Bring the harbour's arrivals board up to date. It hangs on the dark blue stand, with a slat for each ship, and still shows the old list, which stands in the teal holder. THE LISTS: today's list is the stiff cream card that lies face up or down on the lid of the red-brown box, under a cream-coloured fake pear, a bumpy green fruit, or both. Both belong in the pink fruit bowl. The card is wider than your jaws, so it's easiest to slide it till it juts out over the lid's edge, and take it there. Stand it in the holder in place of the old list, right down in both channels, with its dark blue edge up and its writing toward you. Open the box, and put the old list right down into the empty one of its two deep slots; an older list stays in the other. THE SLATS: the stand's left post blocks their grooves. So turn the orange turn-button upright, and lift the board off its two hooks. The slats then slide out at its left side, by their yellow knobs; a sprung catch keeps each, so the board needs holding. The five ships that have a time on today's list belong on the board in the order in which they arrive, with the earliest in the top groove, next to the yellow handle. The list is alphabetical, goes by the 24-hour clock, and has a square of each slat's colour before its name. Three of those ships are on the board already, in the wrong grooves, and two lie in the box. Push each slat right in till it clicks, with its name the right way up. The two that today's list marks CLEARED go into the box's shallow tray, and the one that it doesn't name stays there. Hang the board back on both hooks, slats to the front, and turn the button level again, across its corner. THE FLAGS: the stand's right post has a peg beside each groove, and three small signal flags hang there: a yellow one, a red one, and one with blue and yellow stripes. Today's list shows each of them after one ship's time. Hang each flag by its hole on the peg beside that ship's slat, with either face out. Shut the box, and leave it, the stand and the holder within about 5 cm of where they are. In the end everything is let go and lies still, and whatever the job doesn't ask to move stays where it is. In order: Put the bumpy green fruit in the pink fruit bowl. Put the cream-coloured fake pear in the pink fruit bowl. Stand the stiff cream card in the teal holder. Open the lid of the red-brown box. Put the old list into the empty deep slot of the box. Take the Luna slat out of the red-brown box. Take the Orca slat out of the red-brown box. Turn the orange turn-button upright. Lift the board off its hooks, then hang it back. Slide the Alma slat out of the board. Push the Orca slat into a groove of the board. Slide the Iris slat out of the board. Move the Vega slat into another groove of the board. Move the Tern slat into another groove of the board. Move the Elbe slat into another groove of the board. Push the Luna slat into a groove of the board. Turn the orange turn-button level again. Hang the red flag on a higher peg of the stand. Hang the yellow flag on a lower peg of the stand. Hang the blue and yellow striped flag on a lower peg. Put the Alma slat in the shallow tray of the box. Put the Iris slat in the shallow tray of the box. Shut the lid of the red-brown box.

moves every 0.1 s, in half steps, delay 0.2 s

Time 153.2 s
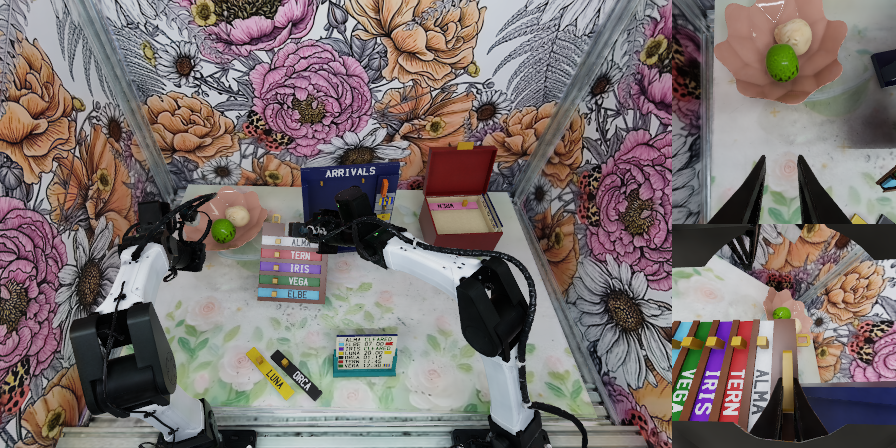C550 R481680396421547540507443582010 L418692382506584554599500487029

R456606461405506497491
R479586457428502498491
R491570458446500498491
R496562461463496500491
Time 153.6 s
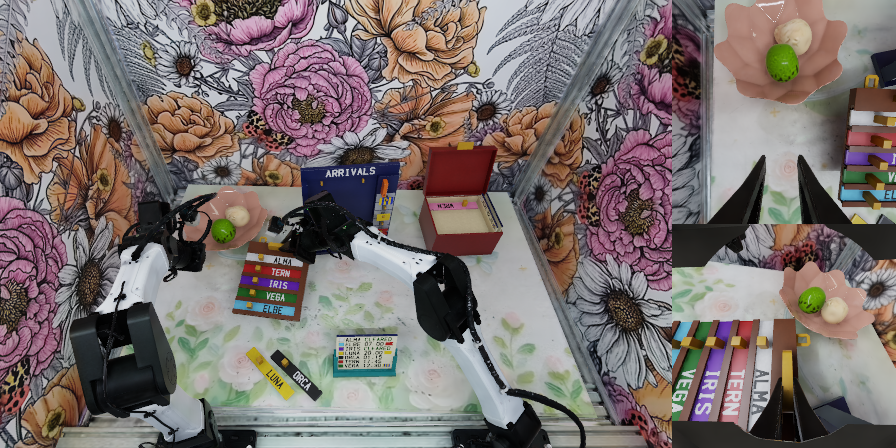C550 R471697397424560523513479597010 L418692382506584554599500487029

R497556469472494501491
R498550470477494501491
R499550472480494501491
R501552470480492501491
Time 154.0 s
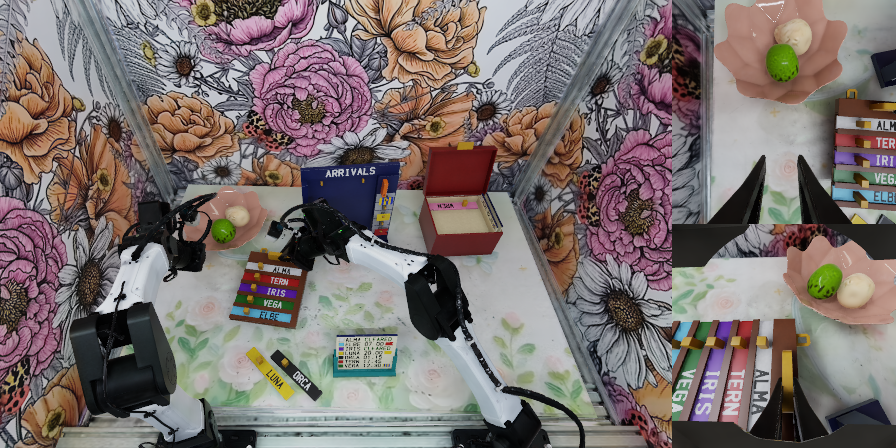C550 R469706395425564517516493598010 L418692382506584554599500487029

R499552472482492500491
R499548472482492500491
R501548470482492500491
R501546470482492500491
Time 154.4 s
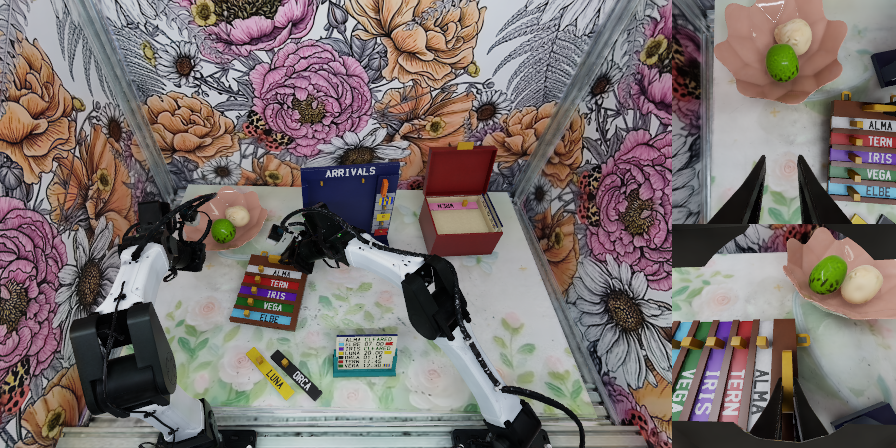C550 R469710395425564517516494598010 L418692382506584554599500487029

R501544470482492500491
R501544470482492500491
R503546469482492500491
R503546469482492500491
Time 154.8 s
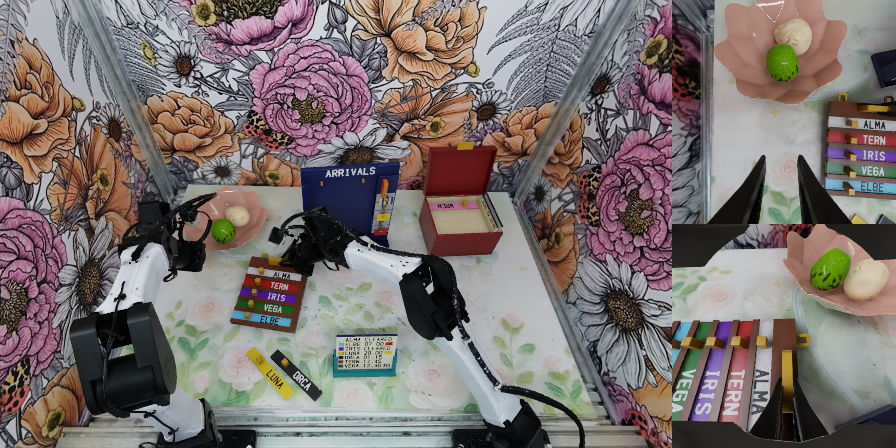C550 R469712396424563517516494598010 L418692382506584554599500487029

R503546469482492500491
R503540469482492500491
R504540471482492497491
R505540472482492497491
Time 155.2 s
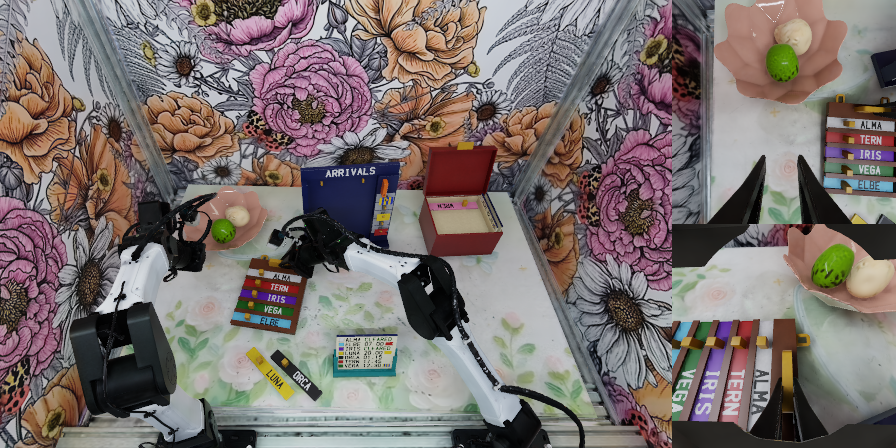C550 R469714395424563516516494598010 L418692382506584554599500487029

R505540472482492497491
R505538472482492497491
R505538472483492496491
R505534475486494496491
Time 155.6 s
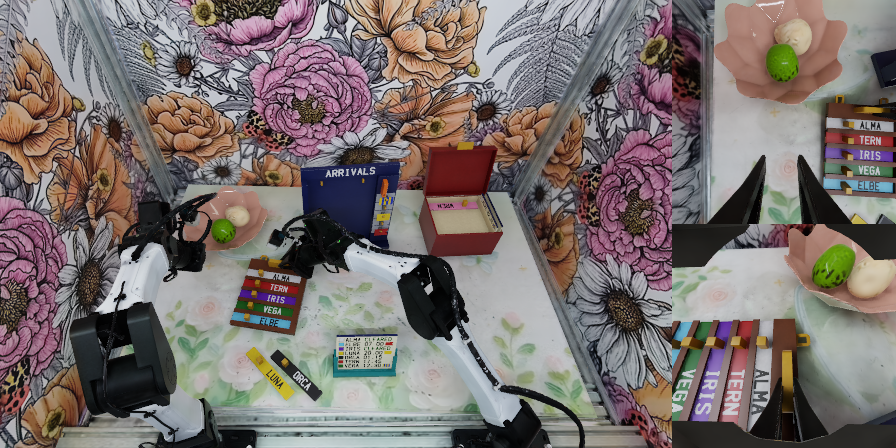C550 R469714395423562516516495599010 L418692382506584554599500487029

R507528481488496495491
R507524484490496495491
R507520486493498495491
R505514490496498495491
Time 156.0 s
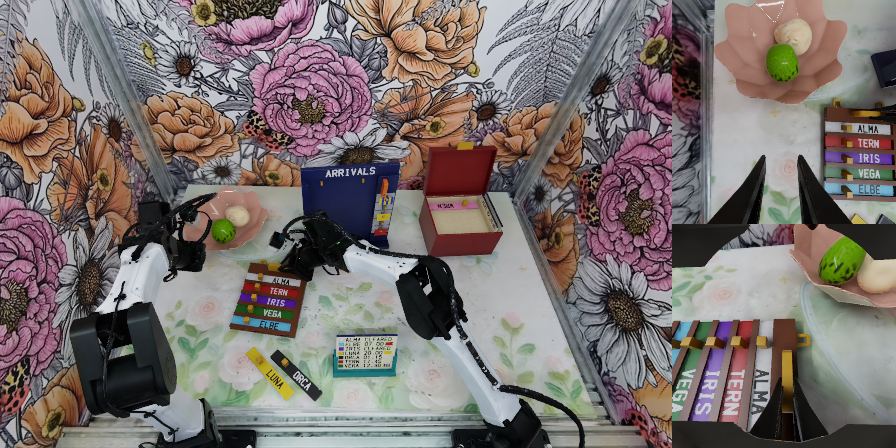C550 R468716393423562511515500599010 L418692382506584554599500487029

R506514492
R506514492
R506514492
R506514492
R506514492
R506512492
R505512493
R503510495
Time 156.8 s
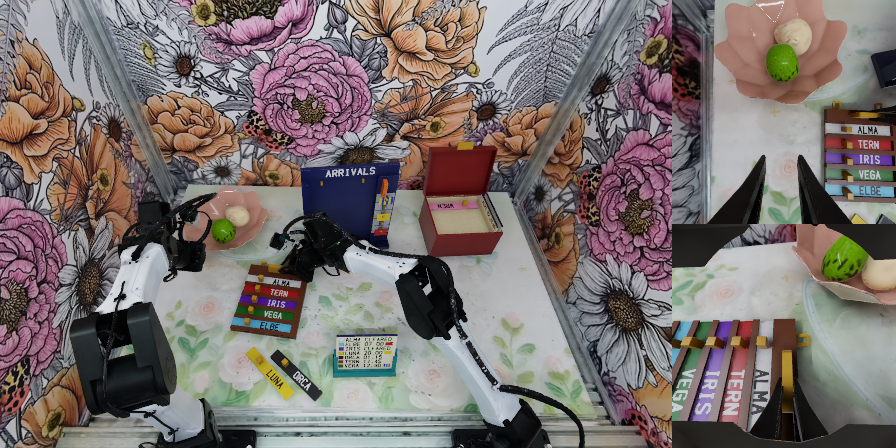C550 R469717393423562510514501599010 L418692382506584554599500487029

R503510495
R503510495
R503510495
R503510495
R503510495
R505510496
R503510495
R503508495
R505508496
R503510495 L515508503499502498500
R503508495 L529516504496502495500
R505508496 L556534505495502491500
R505510496 L580552505492502488500
R503508495 L592568503491500484500
R503508495 L590570507491496484500
R505510496 L586568511491494484500
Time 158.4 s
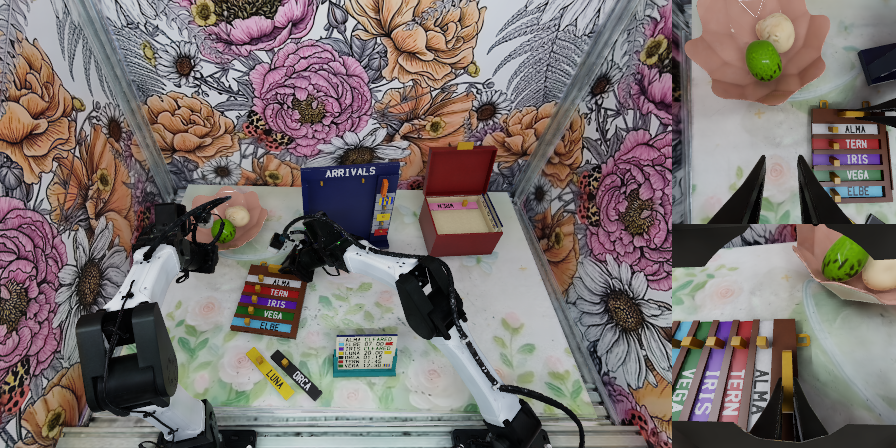C550 R469717393423562510514501599010 L427696382512585552599497483029

R505508496 L587566516493492482500
R503508495 L581562515494492484500
R505508496 L577560513494492487500
R505508496 L557548512495492488500
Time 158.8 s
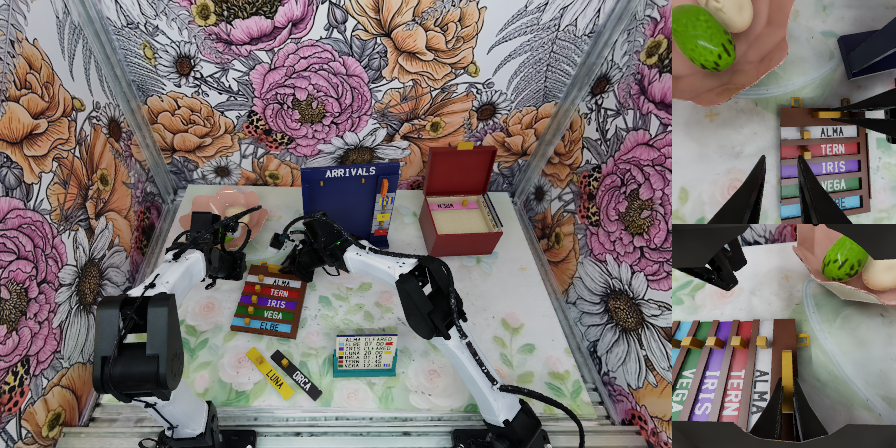C550 R469717393423562510514501599010 L441704383519586548598489482029

R503508495 L540536510498492491500
R503510495 L518524509499492496500
R505508496 L507518505499494498500
R505510496 L500516503
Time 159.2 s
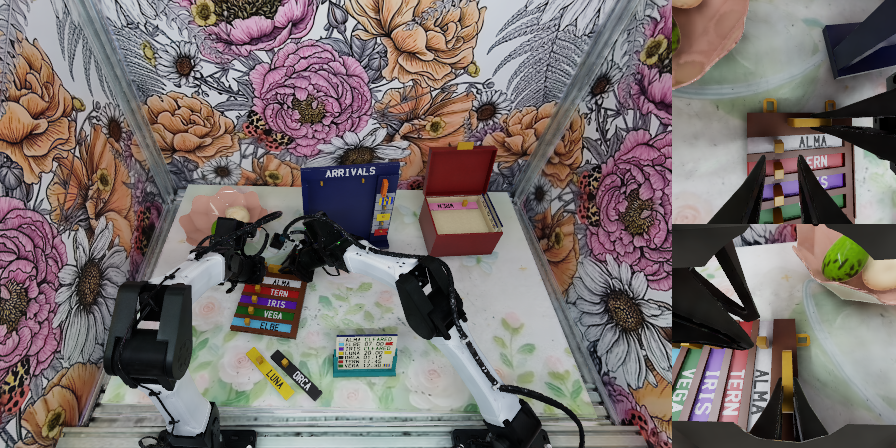C550 R469717393423562510514501599010 L453711384524586546597482483029

R505508496 L500516500
R505508496 L500516500
R505508496 L500518500
R505508496 L499514498
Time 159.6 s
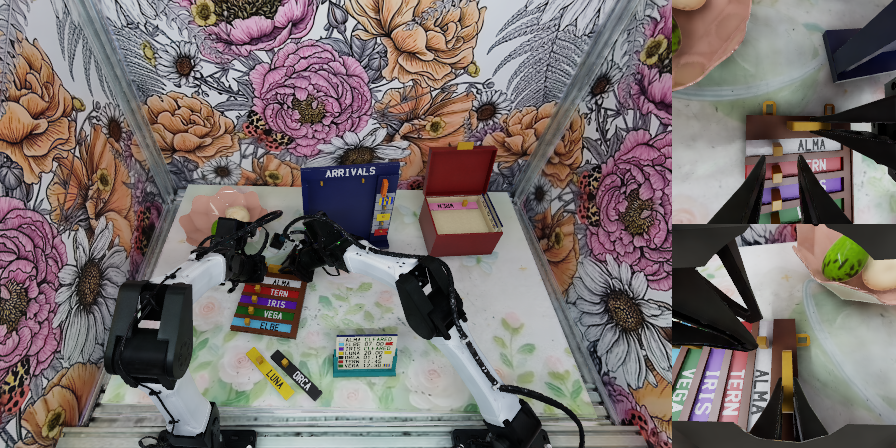C550 R469717393423562510514501599010 L453711384524585546597481484029

R505508496 L499510498
R505508496 L499504498
R505510496
R503508495
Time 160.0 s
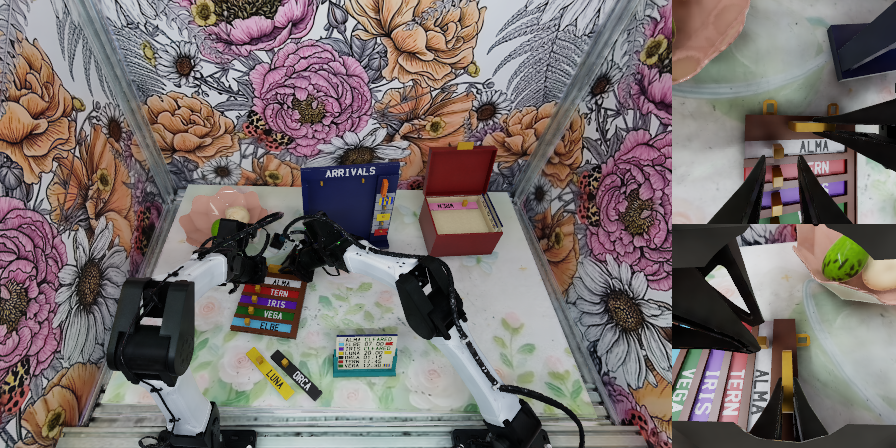C550 R469717393423562510514501599010 L453713384523586546597481486029

R503510495
R505508496
R505508496 L500508500
R505508496 L498516501
R505508496 L500524503
R505510496 L500526503
R505508496 L500518506
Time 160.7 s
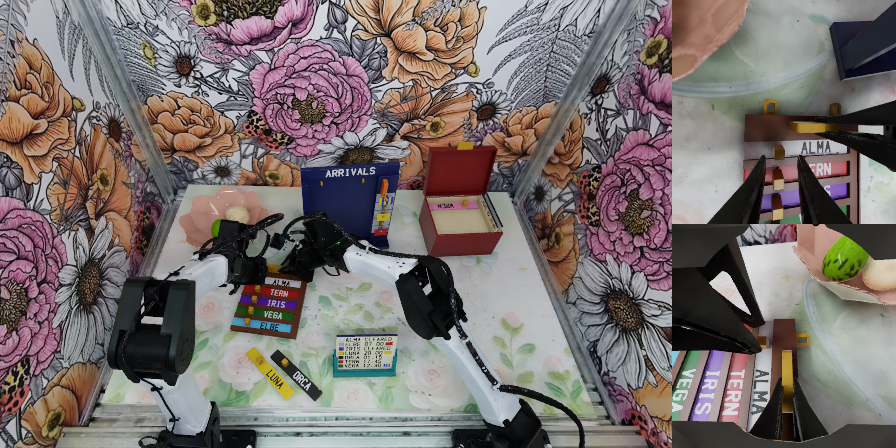C550 R469717393423562510514501599010 L453715384523586545597482486029

R505508496 L501512507
R505508496 L501510510
R505508496 L502508509
R505510496 L504512507
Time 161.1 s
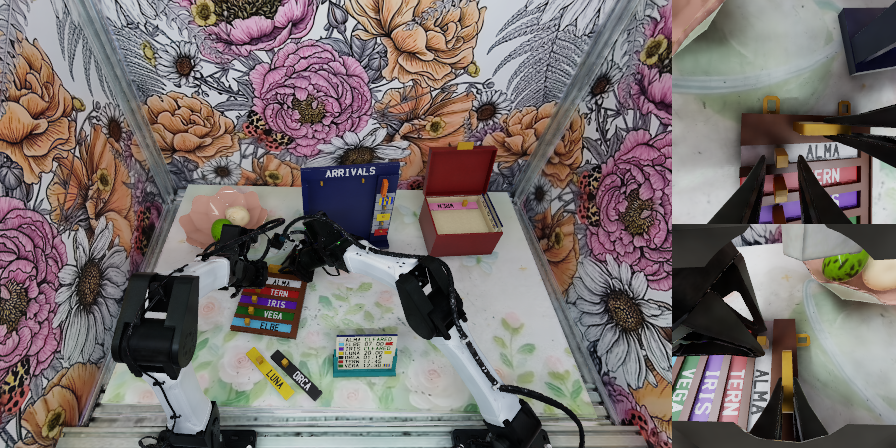C550 R469717393423562510514501599010 L453718384523587545597482486029

R505508496 L504512507
R505508496 L502510506
R505508496 L501506504
R505508496
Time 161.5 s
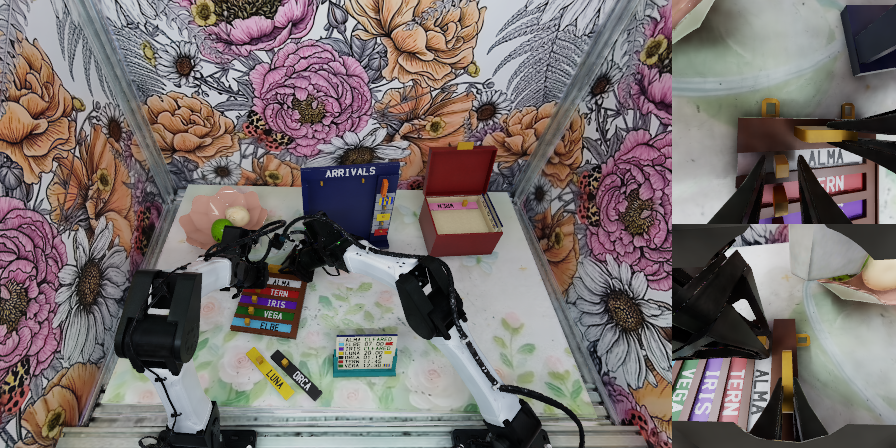C550 R469717393423562510514501599010 L454720385523586545597482486029

R505508496
R505508496
R505508496
R503508497
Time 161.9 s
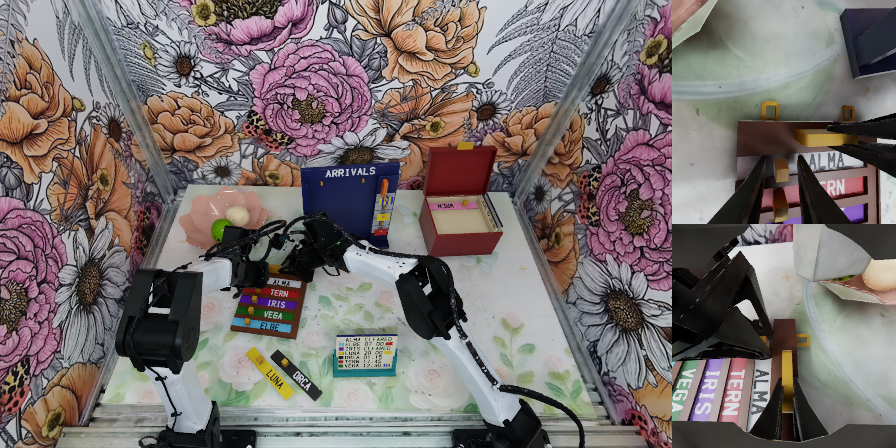C550 R469717393423562510514501599010 L454720386523586546597482485029

R503508497 L500502497
R505508496 L500502497
R503508497
R503508497
R505508496
R503508497
R505508496
R505508496 L490502498499498498488
R503508497 L483502499499498498488
R505508496 L479502500499498498493
R503508497 L477502501
R503508497 L472502501
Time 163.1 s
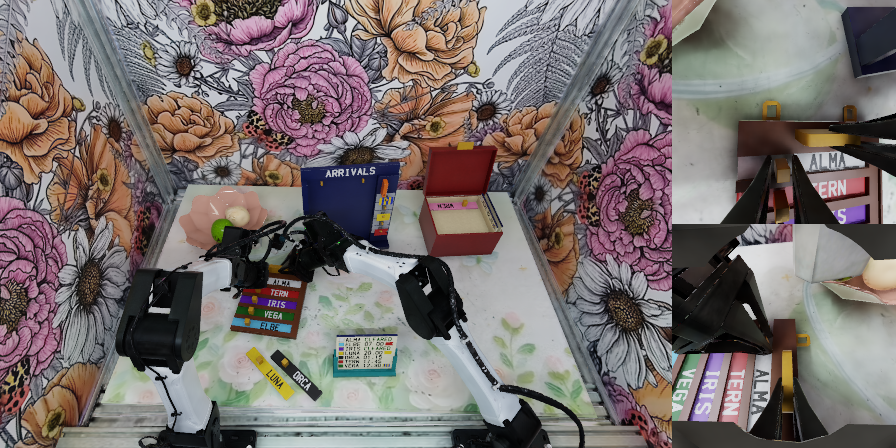C550 R469717393423563510514501599010 L454721386523586546597482486018

R503508497 L469502500
R503508497 L462502501501500507500
R503508497 L452502502500498513500
R503508497 L433502504502498524500
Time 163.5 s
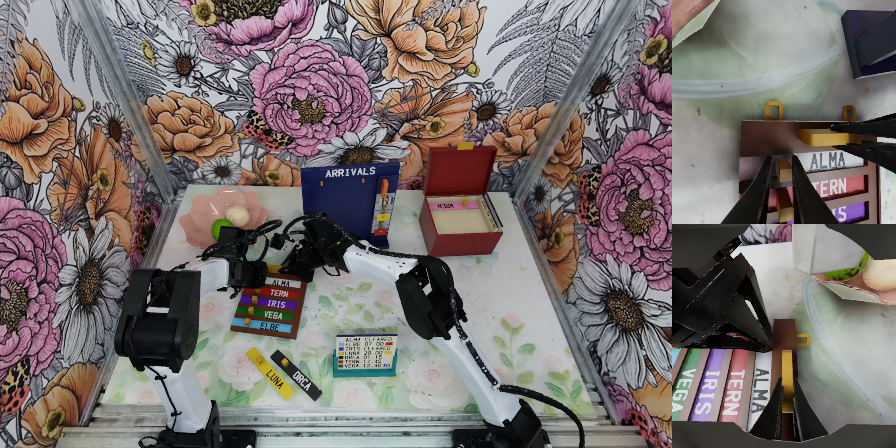C550 R469717393423563510514501599010 L453721386525585546597479485018

R503508497 L414502507503496534500
R503508497 L398500510502492540540
R503508497 L398498510502494540540
R502506499 L406498509502498533540
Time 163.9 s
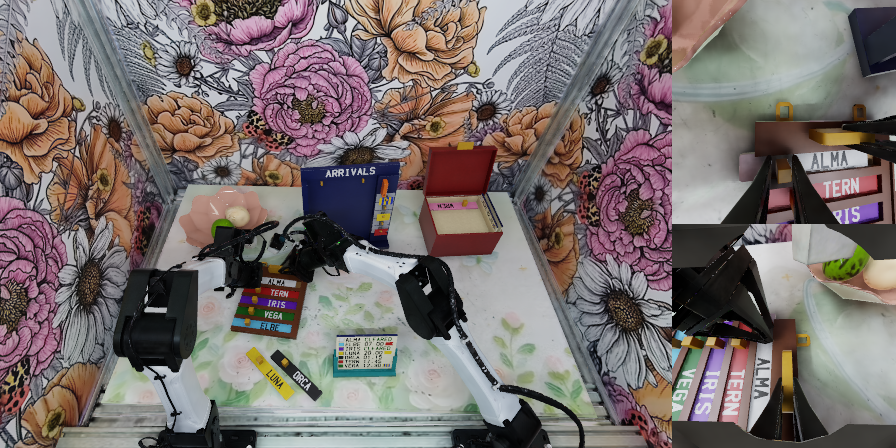C550 R469717393423563510513501599010 L448721387521586547598485484026

R502506499 L407496511501500526535
R502506499 L408490515503502519526
R502506499 L406490516501502517509
R503506497 L419492513502502514500
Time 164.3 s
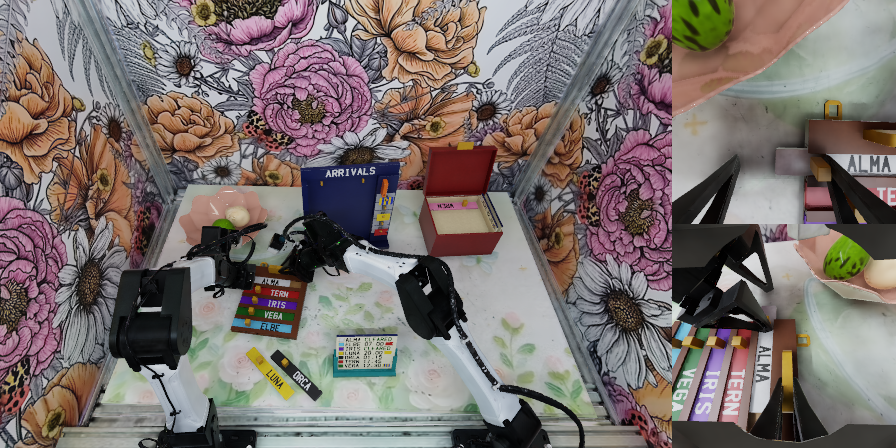C550 R469717393423563510513501599010 L435722387509587548599497487086

R502506499 L432492510502504514500
R502506499 L454492508500504513500
R502506499 L465494506499502511500
R502506499 L470494505499500511500
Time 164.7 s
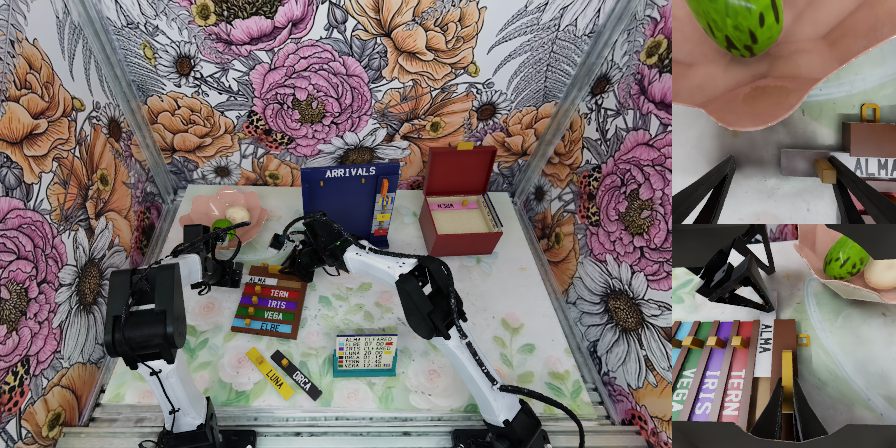C550 R469717393423563510513501599010 L426722389506587549599500486090

R502506499 L471494503499500508500
R502506499 L471494503499498508500
R502506499 L471494503499498508500
R502506499 L474494504499498508460
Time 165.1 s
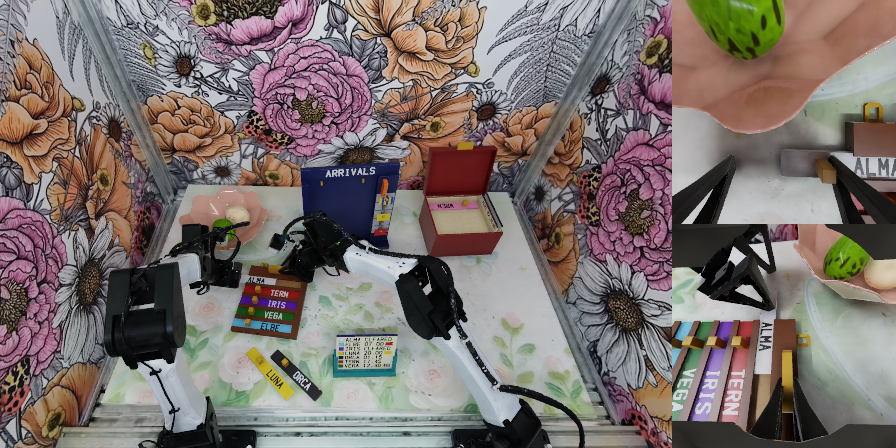C550 R469717393423563510513501599010 L426722389506587549599501485090

R502506499 L483496501500498506460
R502504499 L491496502501500504460
R502504499 L497492505501500502460
R502504499 L498492504503500500460
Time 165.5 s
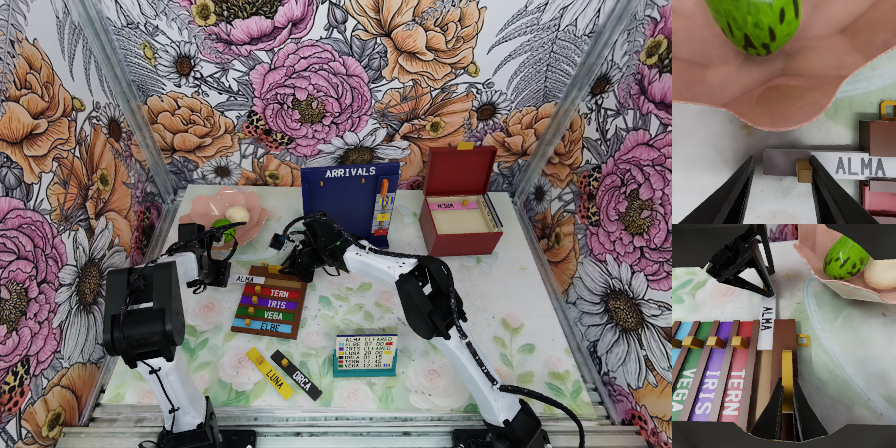C550 R469717393423563510513501599010 L422722389503588547599504486048

R502506499 L505492506503500497475
R502504499 L511494507505502496488
R502506499 L512494505505502496488
R502504499 L512494505505502496488
